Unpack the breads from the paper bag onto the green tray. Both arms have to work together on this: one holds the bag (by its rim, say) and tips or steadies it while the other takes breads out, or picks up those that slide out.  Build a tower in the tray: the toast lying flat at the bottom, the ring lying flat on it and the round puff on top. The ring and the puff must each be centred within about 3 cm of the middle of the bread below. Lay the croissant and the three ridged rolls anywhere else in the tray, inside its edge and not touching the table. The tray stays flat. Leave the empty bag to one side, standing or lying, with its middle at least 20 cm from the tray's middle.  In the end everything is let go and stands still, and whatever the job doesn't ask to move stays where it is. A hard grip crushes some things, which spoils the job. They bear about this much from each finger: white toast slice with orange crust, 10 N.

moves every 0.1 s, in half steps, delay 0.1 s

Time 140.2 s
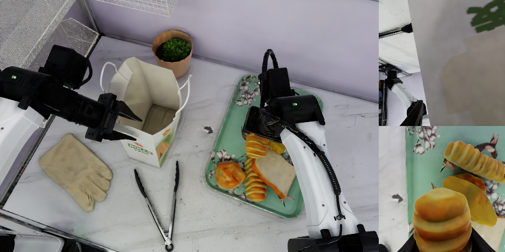C567 R546662318504596527595505468055 L469634306575566492529479593039

R441484556525516493500 L502492544503500503507
R457486547521514493500 L501496534
R481488532515510495500 L486478520506502500500
R509486520511510494500 L472458512510502499500
R522484516511510494500 L458440506519502493500
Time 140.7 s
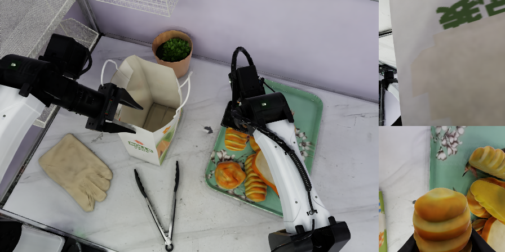C567 R534663324505594534594507466055 L469631312575566494528476593049

R522484516511508494500 L451438498522504490500
R522484516511508494500 L445448481527504486500
R517486513509506495500 L447448470533506485500
R511486509505504496500 L454452465535508486500
R506488504 L476470472524510490500
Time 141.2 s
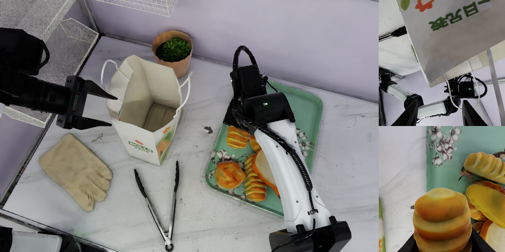C567 R536662325509593536593506463055 L456621311579562506523461589049

R501488502 L483482482520510491500
L485490486516508492500
L481490488516506492500
L483484487516506492500
L489484487516506492500
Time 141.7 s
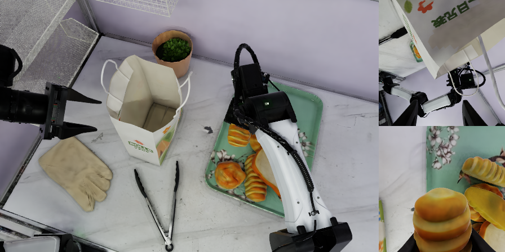C567 R537660326510592538592506462055 L451617308581557512522451584049

R499504496 L492488488514506493500
R499506498 L492490488513506494500
R499506498 L490488491513506494500
R498506501 L493490492511506494500
R498506501 L497494492509506495500
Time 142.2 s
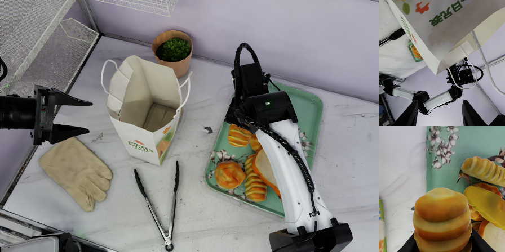C567 R537660325510592538592506462055 L448616306583554515521444580049

R498506501 L502494495505506496500
R498506501 L503494497503504497500
R498506501 L504494499
R498504501 L504494499
L504494501
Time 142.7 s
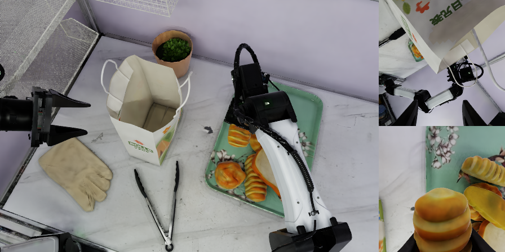C567 R537661325510592537592505462055 L447615305584553515522443579049

L503496501
L503496501
hold
hold
hold
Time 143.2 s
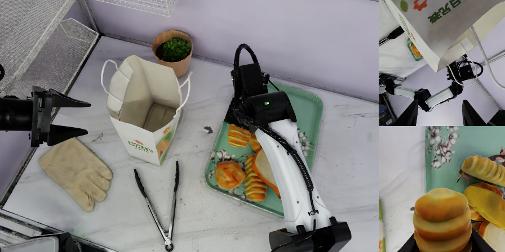C567 R537661325510592537592505462055 L447615305584552515522442579049

R499528504498500501500
R500556506494500500500
R501582510491500499500
R502596512489500499500
R505594515491500499500
R505582513494500500500
R505564513496500499500
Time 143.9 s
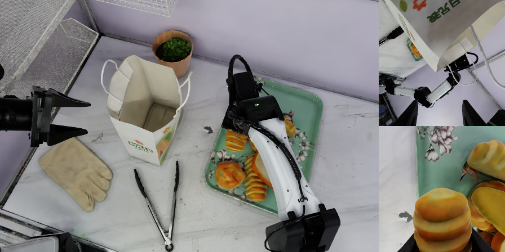C567 R537675326511595531592502462055 L447615305584552515522442578049

R504550511
R503544509498498501500
R502538506
R503536503
R504530501
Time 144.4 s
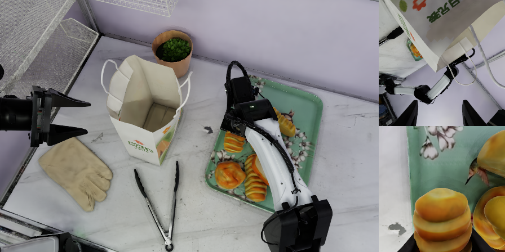C567 R537683328511595529592501462055 L447615305584552515522442578049

R504528501
R504528499
R504532499
R503532497
R502524499
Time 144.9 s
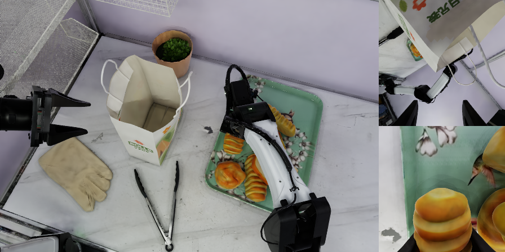C567 R537687328511595529592501462055 L447615305584552515522442578049

R502518499
R502512499
R504512499497500499514
R504512499497500499514
R504512499497500499509
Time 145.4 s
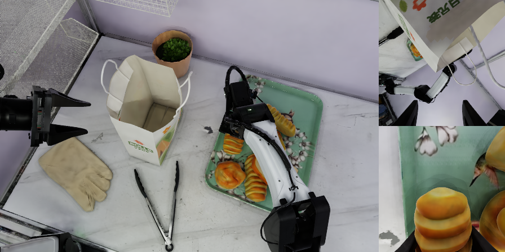C567 R537688328511595529592501462063 L447615305584552515522442578049

R504508499
hold
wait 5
R499482496
R498464494502500499500
R497428491504500501500
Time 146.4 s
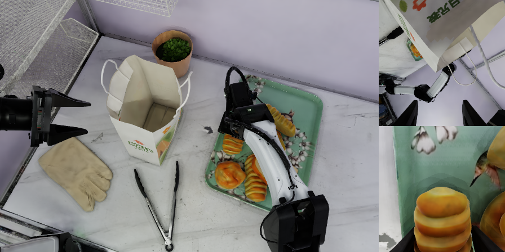C567 R537689328511595528592501462067 L447615305584552515522442578049

R494394487507500502500
R500360483511488501500
R509334476511476501500
R529340469508452497500
R550358466502432495500
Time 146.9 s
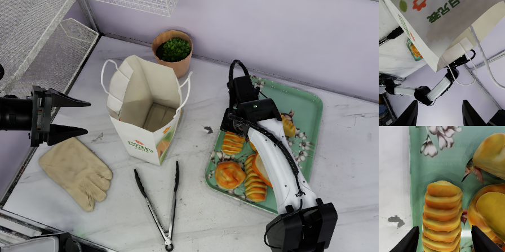C567 R538677326510595530595500468067 L447615305584552515522442578049

R563398461497418491500
R563430457490410491500
R552458455486406490507
R543472453485404493507
R533472459487410494508
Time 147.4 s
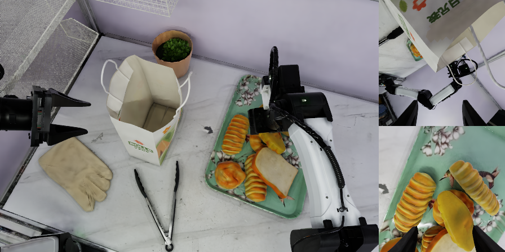C567 R554664323501596528599495512072 L447615305584552515522442578049

R526472466490418497500
R516476471493432498505
R509496471489444499500
R497508473488462502500
R491508480489476504500
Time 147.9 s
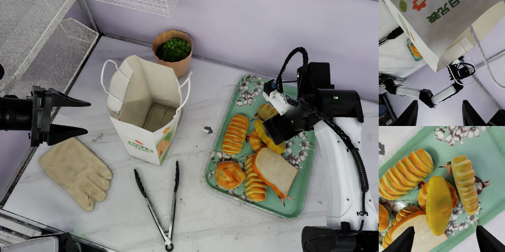C567 R563661320495597524586492551079 L447615305584552515522442578049

R488500483493486504500
R487494487496492506500
R487494487496494506500
R489494487496496506500
R490494491
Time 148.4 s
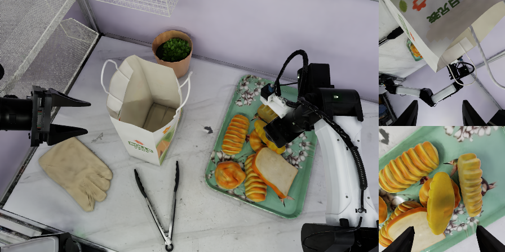C567 R562662319493598520582494557079 L447615305584552515522442578049

R494498494
R496498495
hold
hold
hold
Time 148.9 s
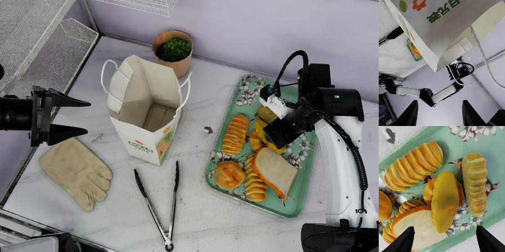C567 R561662318491598519581496558079 L447615305584552515522442578049

R498526507497506499495
R498552513494510500495
R498552513496508499500
R500566517494510500495
R498568518493510498495
R498566520493510498500
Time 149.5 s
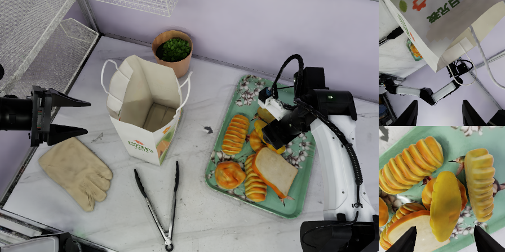C567 R562667319491598516583499556073 L447615305584552515522442578049

R499562515493510498500
R500550513495508498500
R500538513497506497500
R499528509
R499528509
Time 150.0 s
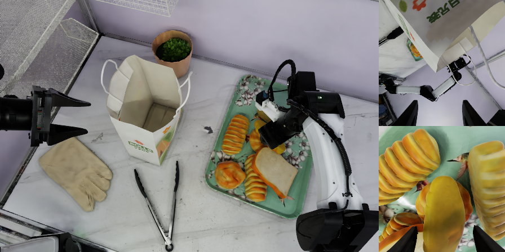C567 R562676320491599512585502553071 L447615305584552515522442578049

R499526509499502496500
R499528509
R498532507497502497500
R498534505495502498500
R497532503494502496500
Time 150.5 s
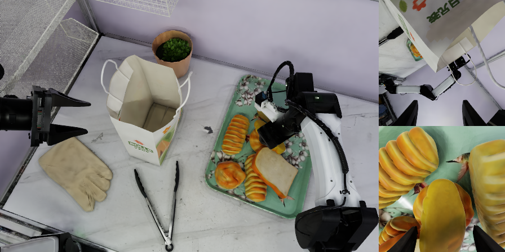C567 R562679321491599511585502553071 L447615305584552515522442578049

R498522505
R498512505499502496495
R497506503499502496495
R498506501499502496494
R498508501499502496494
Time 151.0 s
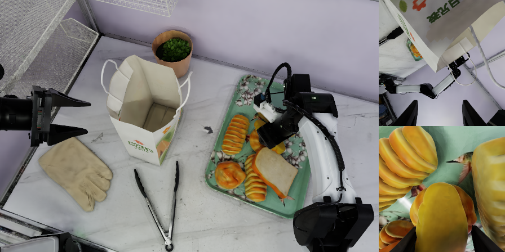C567 R562681321491599510585503552067 L447615305584552515522442578049

R497508499497502497494
R499510498497502499494
R502508499497500499494
R504502499499500498494
R502500499500500500494
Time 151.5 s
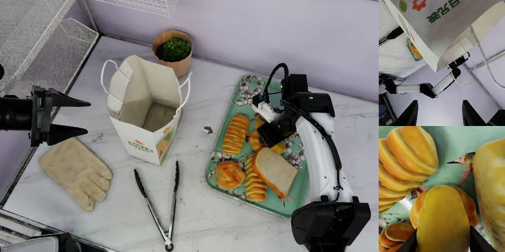C567 R561682321492599510586502552057 L447615305584552515522442578049

R502500499500500500494
R501500497500500500494
R502500499500500500494
R502500499500500500494
R500500500500500500494
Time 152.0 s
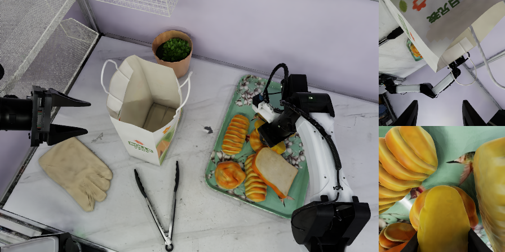C567 R561682321492599509586502552050 L447615305584552515522442578049

R500500500500500500495
R499500498500500500495
R500500500500500500507
hold
hold
hold
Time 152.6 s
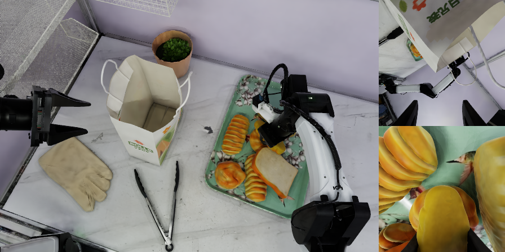C567 R561682321492599509586502552049 L447615305584552515522442578049

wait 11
R500462500506500500500
R500426500513500500500
R513404500519512500500
R525384500525524500500
R540396499525536500500
R551424500522544501500
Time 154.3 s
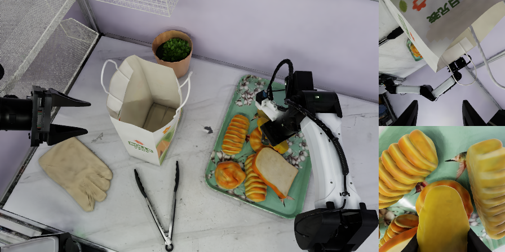C567 R562673320493599514588500548049 L447615305584552515522442578049

R560460503516550503500
R563482504511554502500
R559486505513554502500
R557476506515554501500
R558466508519554500500
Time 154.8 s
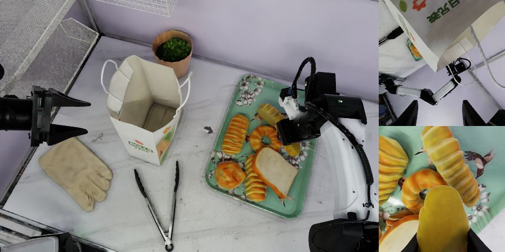C567 R571671316497599517598500520049 L447615305584552515522442578049

R559460511521554499500
R558464508519552500500
R551468508517546500500
R543470508516540499500
R531470510516528499500
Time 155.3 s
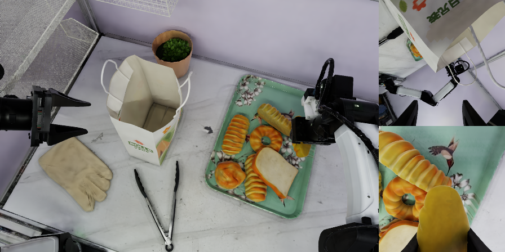C567 R580670315502598520599500489049 L447615305584552515522442578049

R525470511516524499500
R525468511516522499500
R529468509514522497500
R532468508514522497500
R532468508514522497500
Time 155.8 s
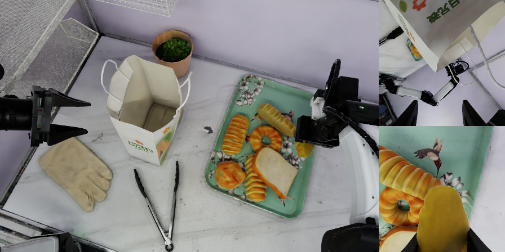C567 R583670314504598520597501476049 L447615305584552515522442578049

R528468507514518497500
R520468510514514497500
R515468512513508495500
R512468511513506495500
R512468511513504495500
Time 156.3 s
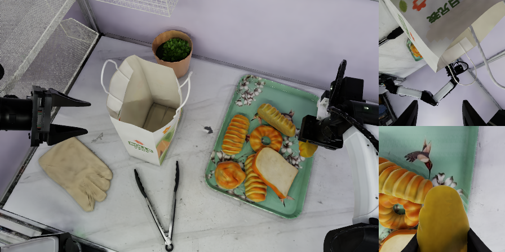C567 R585670314505598520595501468049 L447615305584552515522442578049

R510468511513502495500
R510472509511502496500
R509482508509502497500
R506494504
R503504501
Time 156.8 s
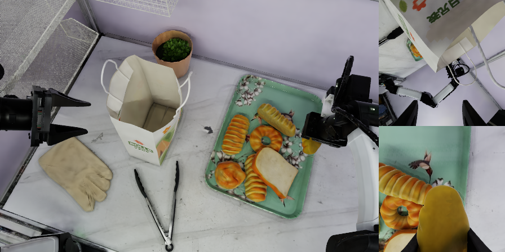C567 R587665315508596526594501467049 L447615305584552515522442578049

R501506502
R498504501
R498504501
R497504499
R497504499
R499504498
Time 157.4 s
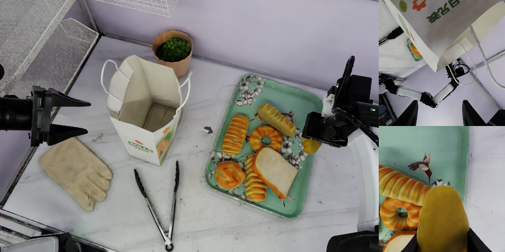C567 R587666315508596526594501467049 L447615305584552515522442578049

hold
hold
R499530498
R499560498
R499578498
R500566506
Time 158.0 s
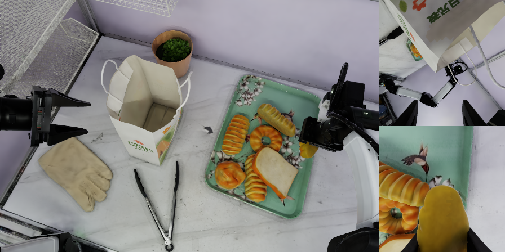C567 R587673313507597523594501467049 L447615305584552515522442578049

R503542516510500499500
R505526520512500498500
R503518520512500498500
R503516516508500499500
R502514512506500500500
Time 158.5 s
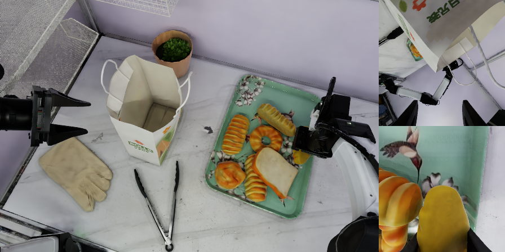C567 R587684313508597523594501467049 L447615305584552515522442578049

R501508510
R500512506
R499516504
R499518503
R499522503
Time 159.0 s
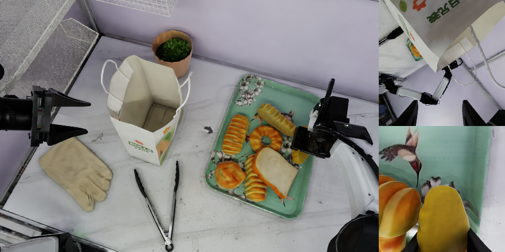C567 R587686314508596526594501467049 L447615305584552515522442578049

R499520503
R499514503
R499514503
R498514501498500501514
R497514499498500501514
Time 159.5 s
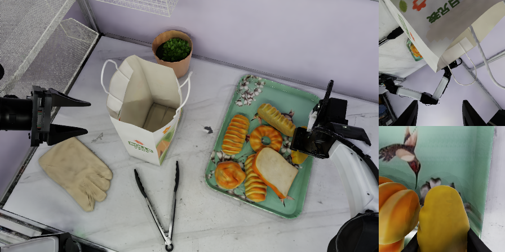C567 R587687314508596526594501467051 L447615305584552515522442578049

R497512499498500501509
R497512499
R497510499
R497510499
R497510499
R499510498
R499510498
R499510498
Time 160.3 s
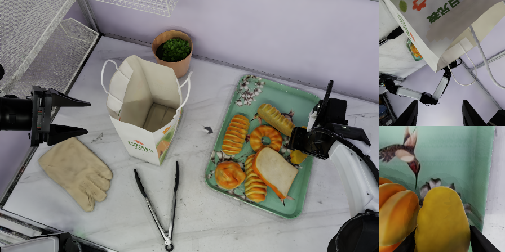C567 R587688314508596527594501466062 L447615305584552515522442578049

R499508498
R499504498
hold
R499482498
R499466496
R497432491
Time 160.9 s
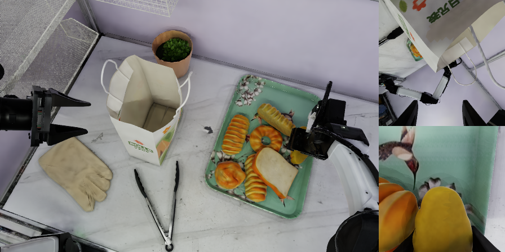C567 R587689314508596526594501466062 L447615305584552515522442578049

R497398491
R490366484504498501500
R480346473506498500500
R462360452504494501500
R448382440504492501500
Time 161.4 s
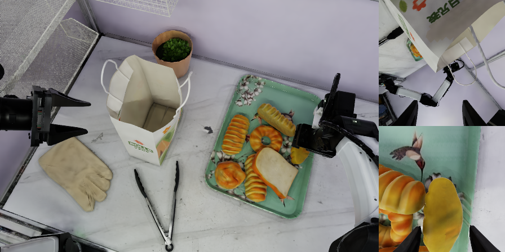C567 R586677312508597524594501466062 L447615305584552515522442578049

R436410435504490499500
R428438427500490500500
R431452429500490500500
R437454433504492499500
R437460435506492498500
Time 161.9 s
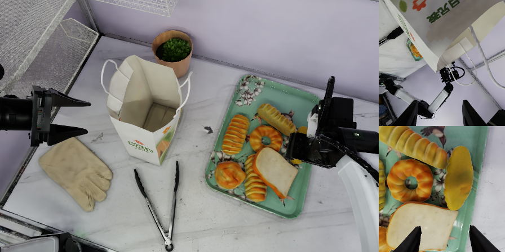C567 R574666300505597524596501473062 L447615305584552515522442578049

R438464437508492497500
R438470443510494499500
R441480446510494499506
R443486452512494498506
R449490456512494498500
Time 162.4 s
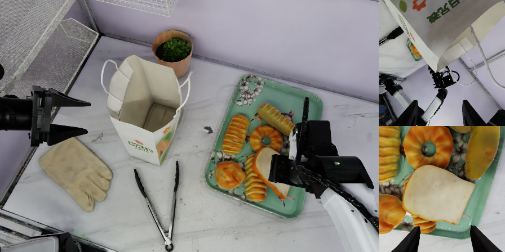C567 R561666286504597523598501480066 L447615305584552515522442578049

R469484477512498498500
R475484483513500500500
R478484486513500500500
R474488479510498499500
R475484483510498499500
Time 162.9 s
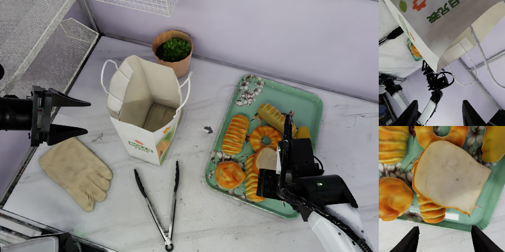C567 R554668279503597524598501483067 L447615305584552515522442578049

R484482491510498499500
R489482493510500499505
R489482493510500499505
R487482492510498499500
R487480492508498499500
